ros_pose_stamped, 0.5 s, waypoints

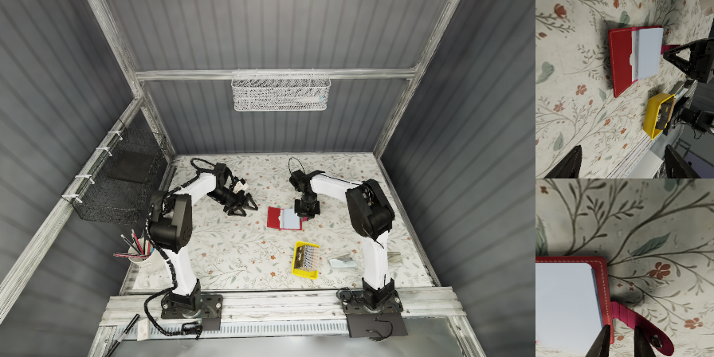R 326 -121 32, -5 -1 -100, -12 -99 1, 17. L 320 115 112, -12 -70 -71, -9 -70 71, 70. Camera -148 42 876, 64 -1 -77, -2 -100 -1
right_pose: {position: {x: 0.3262, y: -0.1212, z: 0.0316}, orientation: {x: 0.998, y: -0.059, z: -0.026, w: 0.004}}
right_gripper: {position: 0.0167}
left_pose: {position: {x: 0.3203, y: 0.1150, z: 0.1124}, orientation: {x: 0.921, y: -0.066, z: -0.040, w: 0.381}}
left_gripper: {position: 0.0700}

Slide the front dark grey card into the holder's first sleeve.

right_pose: {position: {x: 0.3304, y: -0.1133, z: 0.0676}, orientation: {x: 1.000, y: -0.009, z: 0.020, w: -0.019}}
right_gripper: {position: 0.0220}
left_pose: {position: {x: 0.3200, y: 0.1155, z: 0.1118}, orientation: {x: 0.922, y: -0.064, z: -0.044, w: 0.379}}
left_gripper: {position: 0.0701}
